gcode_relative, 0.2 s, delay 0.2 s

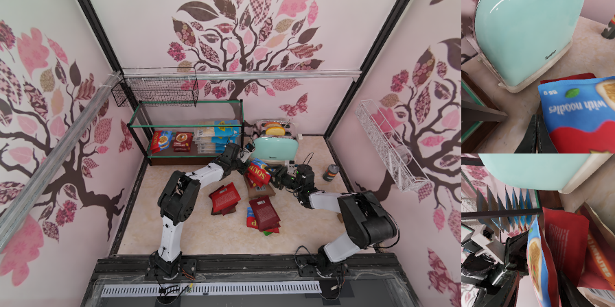R 375 -120 136, 63 73 -26, -17 -20 -97, 47. L 453 -35 112, 50 -65 -58, -79 -61 0, 0. Camera -123 61 883, 64 0 -77, -2 -100 -1

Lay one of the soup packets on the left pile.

T1 G91 G1 X0.0 Y0.0 Z0.0 A0.0 B0.0 C0.0 S47.2
T2 G91 G1 X0.0 Y0.0 Z0.0 A0.1 B0.1 C0.2 S0.0
